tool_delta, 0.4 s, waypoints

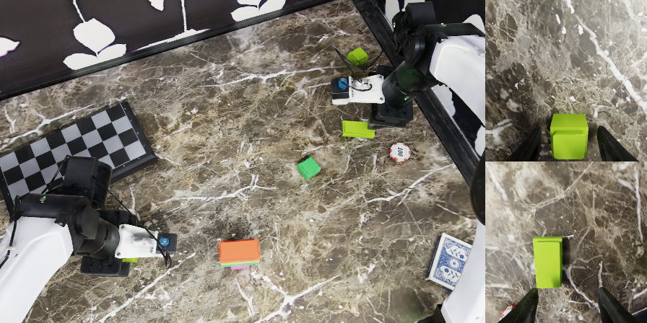R 260 713 409, -16 98 11, 6 -10 99, 59. L -203 741 140, 15 99 1, -5 2 -100, 56. Camera 763, 0 92 39, 100 0 0

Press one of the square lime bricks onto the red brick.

R501501498499500500501 L501500502499500499490
